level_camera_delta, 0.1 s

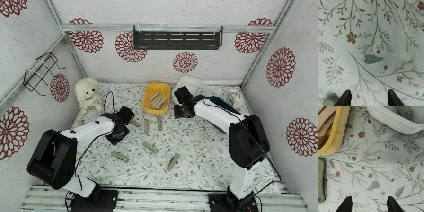R 116 691 510, -8 88 46, 100 4 8, 46. L -230 741 391, -25 94 25, 67 -2 74, 45. Camera 792, -1 77 63, 100 1 0

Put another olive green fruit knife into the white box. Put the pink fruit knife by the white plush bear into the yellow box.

R496508460500520499499 L460487519509506504501
